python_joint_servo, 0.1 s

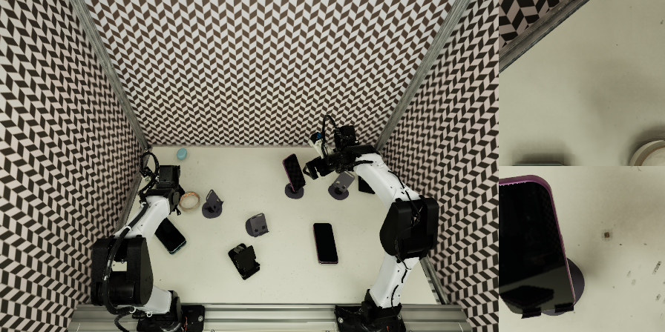R joints 8 109 96 -42 -16 -20, 480 -185 177, 49 34 -80, 54 -84 -3, 93. L joints 1 86 56 -25 -29 -34, 367 393 135, 48 49 -72, 71 -71 -1, 93. Camera -112 63 905, 63 0 -78, 0 -100 0
right.servo_j([0.141, 1.911, 1.669, -0.741, -0.272, -0.344])
right.gripper.move(0.093)
left.servo_j([0.019, 1.493, 0.970, -0.434, -0.508, -0.601])
left.gripper.move(0.093)

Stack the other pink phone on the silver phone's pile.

right.servo_j([0.205, 1.908, 1.717, -0.761, -0.340, -0.407])
right.gripper.move(0.094)
left.gripper.move(0.094)
